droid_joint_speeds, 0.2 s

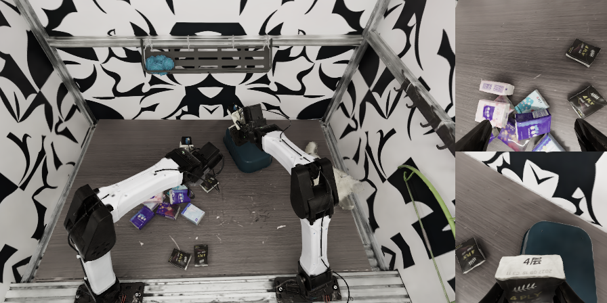R joints 19 118 97 -22 -5 -13, 538 -108 150, 66 32 -68, 52 -85 10, 38. L joints -46 107 92 -61 -38 -47, 349 91 159, 56 30 -77, 18 -95 -24, 87. Camera -117 -31 879, 61 -4 -79, -4 -100 2

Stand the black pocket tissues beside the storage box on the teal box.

[-0.13, 0.18, -0.15, 0.88, -0.10, 0.15, 0.63, -0.16, 0.22, -0.05, -0.12, -0.18, -0.36, 0.00]
